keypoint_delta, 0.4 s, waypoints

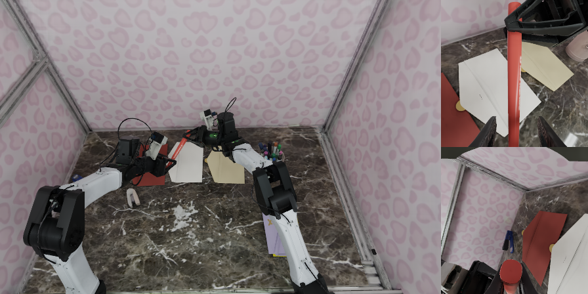R -136 751 664, -95 20 25, 28 91 32, 16. L -199 783 571, 61 56 57, 77 -22 -60, 47. Camera 917, 0 78 63, 100 0 0

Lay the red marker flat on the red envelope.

R500500500501504501499496499 L512498516495495512502490505
